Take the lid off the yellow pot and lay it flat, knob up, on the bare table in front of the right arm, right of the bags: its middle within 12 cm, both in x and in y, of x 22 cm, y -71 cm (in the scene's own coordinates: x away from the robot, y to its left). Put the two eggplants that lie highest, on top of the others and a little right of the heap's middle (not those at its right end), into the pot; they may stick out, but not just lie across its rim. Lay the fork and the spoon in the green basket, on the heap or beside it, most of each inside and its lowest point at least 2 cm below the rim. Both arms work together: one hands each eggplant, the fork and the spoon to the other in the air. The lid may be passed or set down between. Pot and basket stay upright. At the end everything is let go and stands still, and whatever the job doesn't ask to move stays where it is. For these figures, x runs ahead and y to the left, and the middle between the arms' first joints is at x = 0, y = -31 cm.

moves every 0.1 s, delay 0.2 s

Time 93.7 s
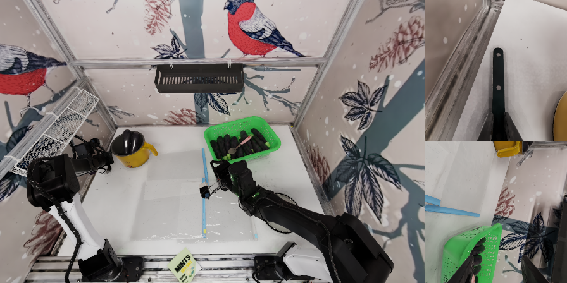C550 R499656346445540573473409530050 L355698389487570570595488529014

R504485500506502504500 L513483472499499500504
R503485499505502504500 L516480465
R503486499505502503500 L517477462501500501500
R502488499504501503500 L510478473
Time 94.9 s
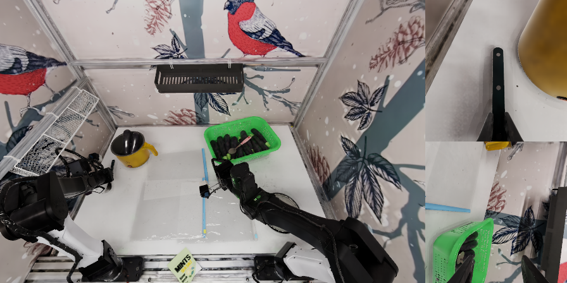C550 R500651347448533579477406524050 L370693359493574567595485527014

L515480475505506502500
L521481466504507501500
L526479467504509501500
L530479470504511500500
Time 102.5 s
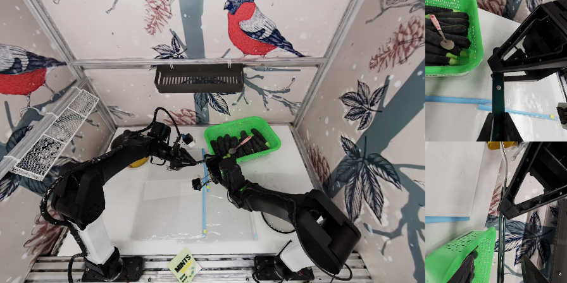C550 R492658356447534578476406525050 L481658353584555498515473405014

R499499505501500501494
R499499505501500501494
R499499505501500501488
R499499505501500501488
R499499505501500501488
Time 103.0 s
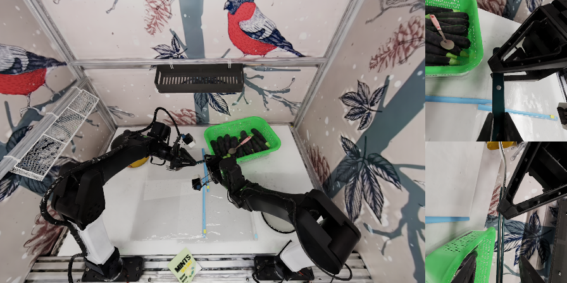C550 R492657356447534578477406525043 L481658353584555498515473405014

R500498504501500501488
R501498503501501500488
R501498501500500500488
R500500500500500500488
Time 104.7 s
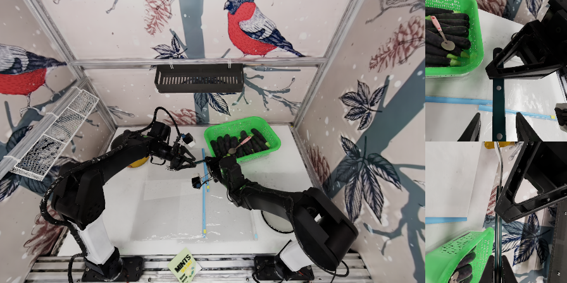C550 R492657358447533578477406524006 L481658353584554498515473405039

R505504501 L496498499
R513507505498500500500 L491495500
R520510509497501500500 L486491499
R528510518493501500500 L481488496
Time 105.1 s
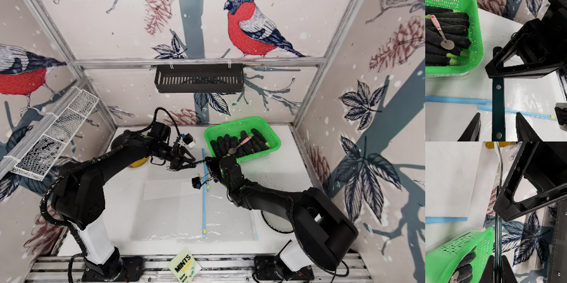C550 R492657358447533578477406524006 L481658353584555498515473405039

R530510522489500500500 L478484495
R530508525487500500500 L477480493
R529505529486500500500 L478480488
R525506526485498500500 L478482485
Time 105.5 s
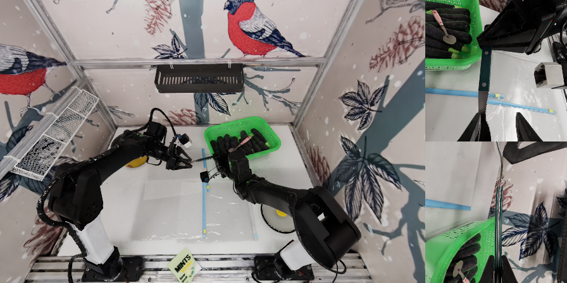C550 R502658365450537579478407530006 L476658352583556498516473405039

R525508525483498500500 L477485482
R518511515486497500500 L482490483499500499500
R518513514485497500500 L485494481499499500500
R520515515484497500500 L487497480500498501500
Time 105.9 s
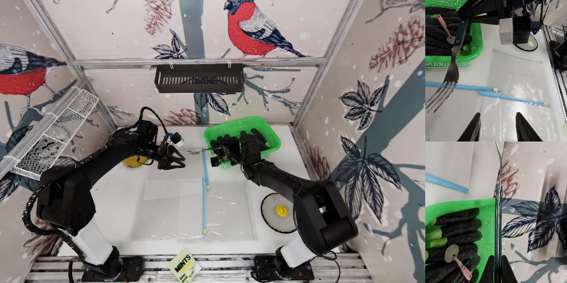C550 R512656377453545576480411540006 L469653349583555500516475404039

R524511522483498500500 L485497479501497501500
R521509517486498500500 L486497486501497501500
R520511514485498500500 L488500490503495503500
R520513514483497500500 L491504491504493504500
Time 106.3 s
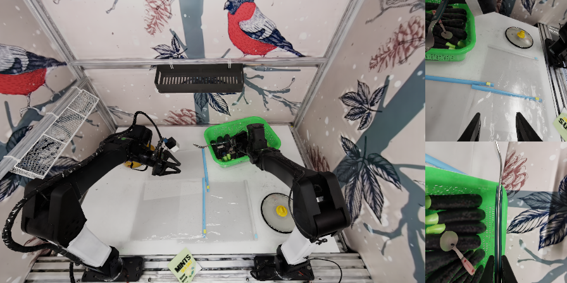C550 R519657384454552572481415549006 L466652343583556500517474405039

R524513520482498501500 L491508488504492506500
R521513514484499501500 L493504494504492505500
R522514511484499501500 L495505498505491506500
R521515510482498501500 L498510498505490507500
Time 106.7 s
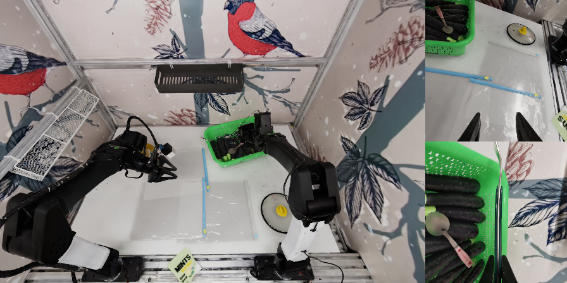C550 R527656394455559567481421558006 L463653338582557505522478405039

R524513517481498502500 L499513495506488508500
R520514510484498502500 L499509499505489507500
R524520505483499502500 L499506502506489506500
R524525501482498502500 L499507504507488506500
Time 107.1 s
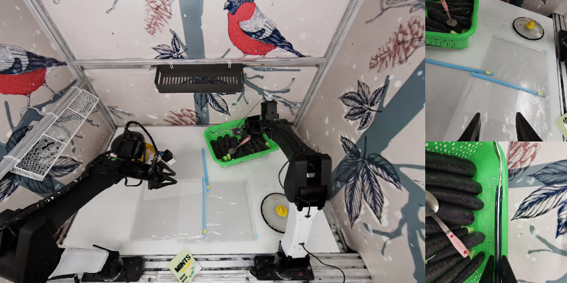C550 R537655404457566561482427566006 L463656333577562514530484406039

R528525507483498502500 L499510501506488507500
R522523501485498502500 L498506503505490505500
R521531497486498503500 L497504506506490505500
R517537496487498503500 L497505506506489505500
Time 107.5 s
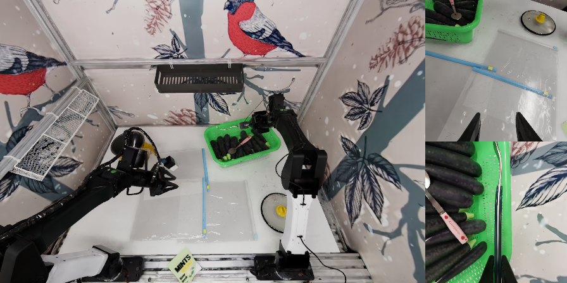C550 R547658411458572556483434573006 L463659330572565522537490408039

R513535499489497503500 L498506503505490505500
R506543500491497503500 L498503505504491504500
R501548500492498503500 L497501507504492503500
R497539498494498504500 L497500508503494502500
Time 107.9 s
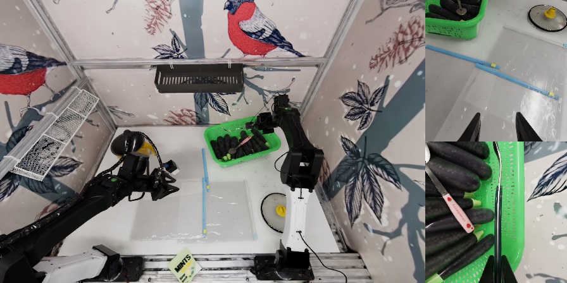C550 R553664414459576551483439577006 L463661329568567528543495410039

R496539499495498504500 L498500506503495502500
R495540498496498504500 L498499507503496501500
R495537497497498504500 L498499506502497501500
R496533496496498503500 L498499505502497501500
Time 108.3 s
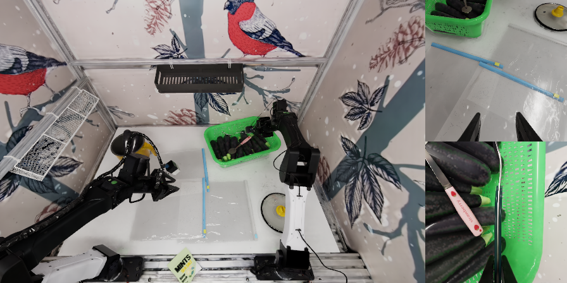C550 R555674415459577548483442579006 L463662329566568533547497412039

R496524496497498503500 L498498505502497501500
R496517497497498503500 L499498505
R496514495497498503500 L500498503
R496514494496499503500 L500499502
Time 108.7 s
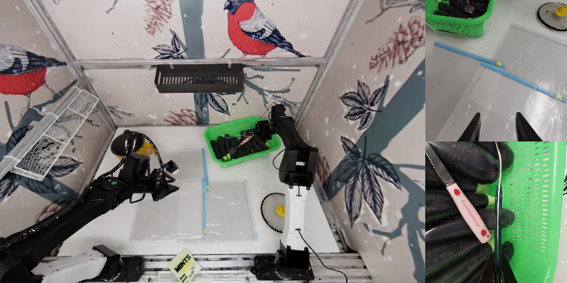C550 R555680415459578548482442579006 L463662330564568535548499412039

R496514494496499504529
R496515493496499504529
R497514493496499503517
R498512495496499502500
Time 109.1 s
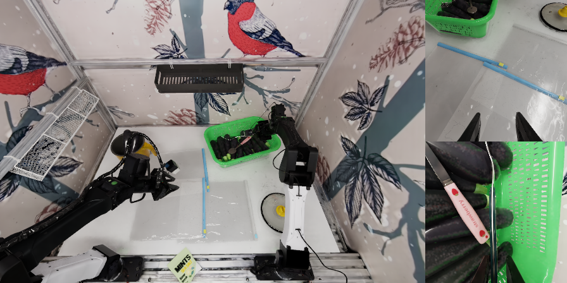C550 R554680416458577548482441579025 L462662331564568536549500413039

R500506497
R501502498
R502494498
R502489499
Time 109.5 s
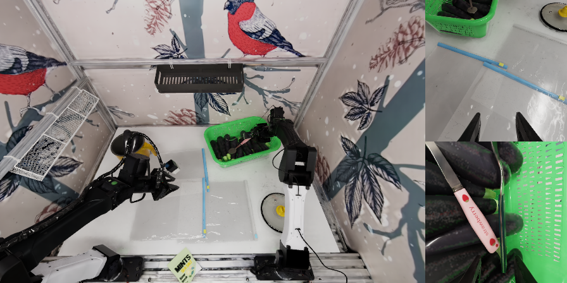C550 R553684414456577545483443581034 L462662331564568536549500413039

R504481497
R505472496
R507459493
R508448490503500499500
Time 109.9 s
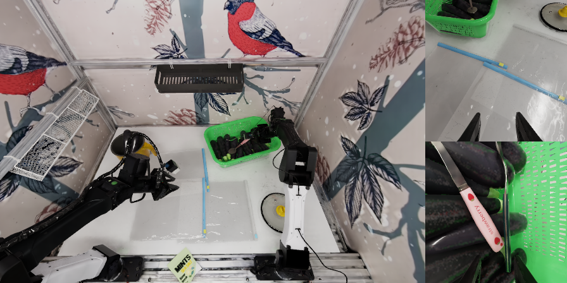C550 R554685413455578543483445582034 L462662331564568536549500413039

R507437486504500499500
R505429483505499499500
R502429483506499499500
R500436484506499499500
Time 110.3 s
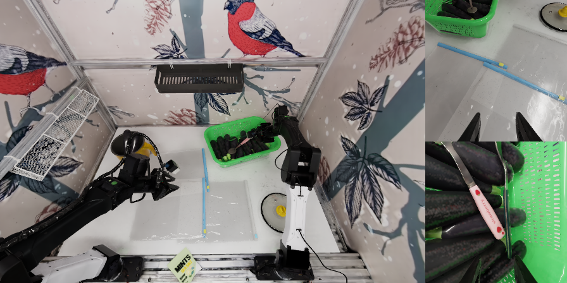C550 R557679410455580541484448584034 L462662331564568536549500413039

R499447484504499499500
R499457485503499499500
R500463486
R501464488503500499500
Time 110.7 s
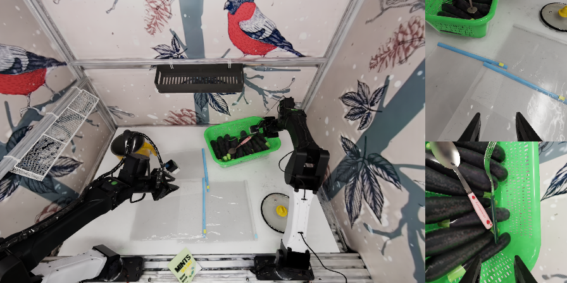C550 R557666407455578543484445582034 L462662331564568536549500413039

R501463490504500499500
R500466492505500499500
R500466493505500499500
R500466493505500499500
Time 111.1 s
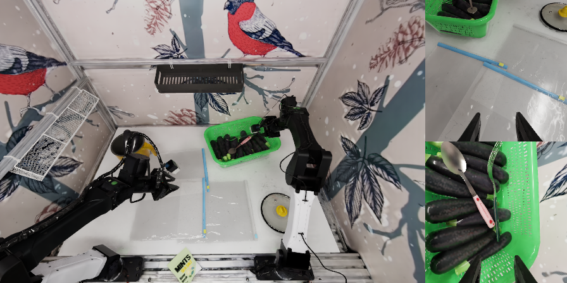C550 R557663404455579541484447583034 L462662331564568536549500413039

R500467492505500499500
R500467492505500499500
R500468493505500499500
R499471493504500499500
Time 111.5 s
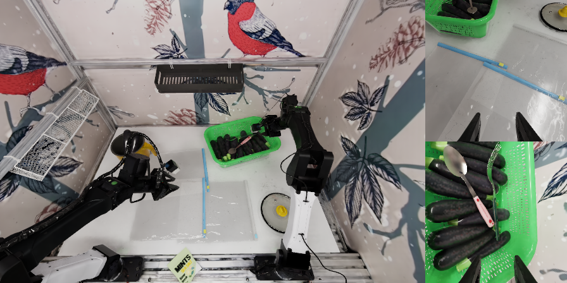C550 R557660403455579542484447583034 L462662331564568536549500413039

R499475494504500499500
R500476495504500499500
R500476496504500499500
R500476496504499499500
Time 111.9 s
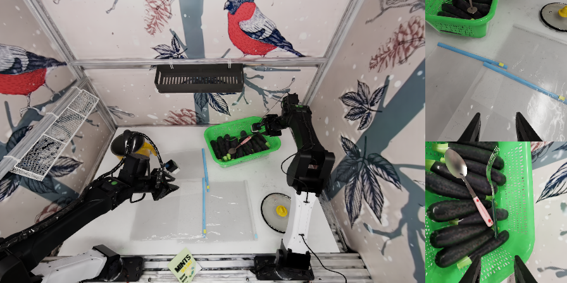C550 R557659402455579542484446583034 L462662331564568536549500413039

R500478497504500499500
R500483499504500499500
R500491500
hold
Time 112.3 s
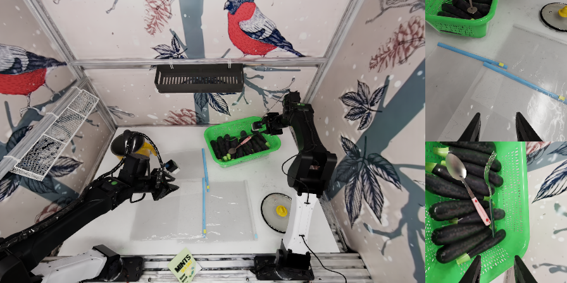C550 R557654401455578544483444581034 L462662331564568536549500413039

R500506501
R500506502
R500506501
R500506501
R500506501
R500506501
R500506501
R500506501
R500506501
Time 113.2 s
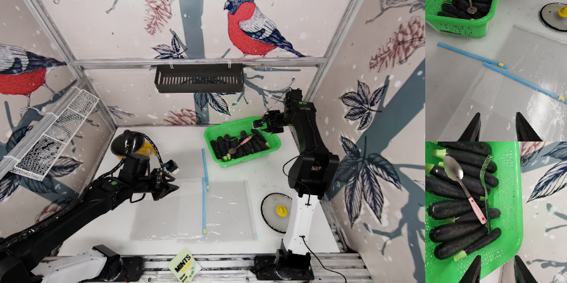C550 R557651401456577546483443580034 L463662331564568536549500413039

R500506500
R500506500
R501505500
R501503501
R500503501
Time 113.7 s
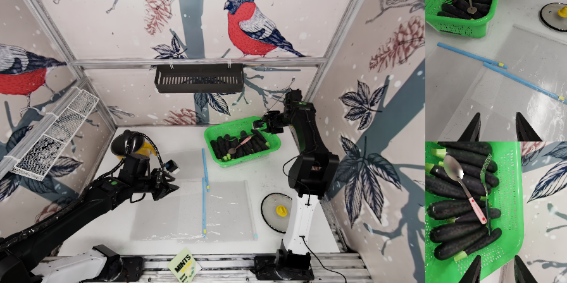C550 R557652401456577546483443580034 L463662331564568536549500413039

R500502501
hold
hold
hold
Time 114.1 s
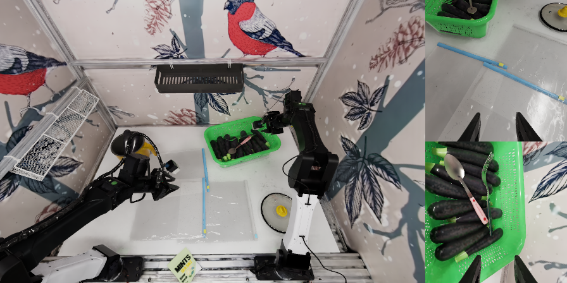C550 R557653401456578545483443581034 L463662331564568536549500413039

hold
hold
hold
hold
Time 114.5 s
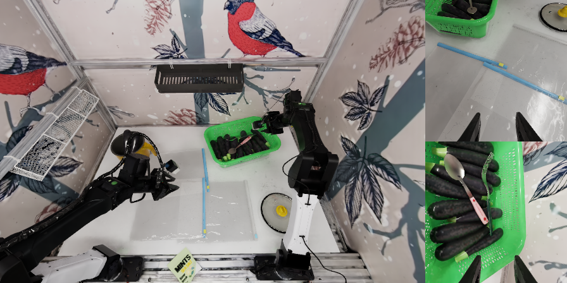C550 R557653401456578545483444581034 L463662331564568536549500413039

R500498500
hold
hold
R500498500
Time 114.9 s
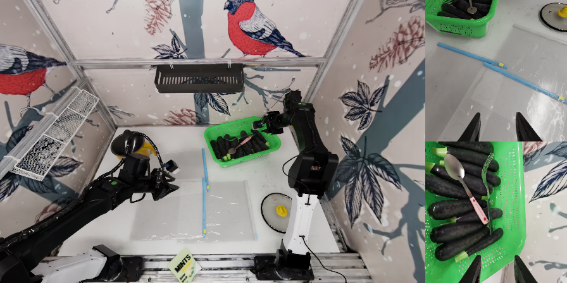C550 R557653401456578545483444581034 L463662331564568536549500413039

hold
hold
hold
hold
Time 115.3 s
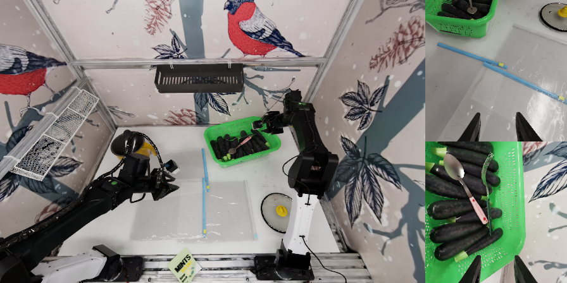C550 R557653401456577545483443581034 L463662331564568536549500413039

done
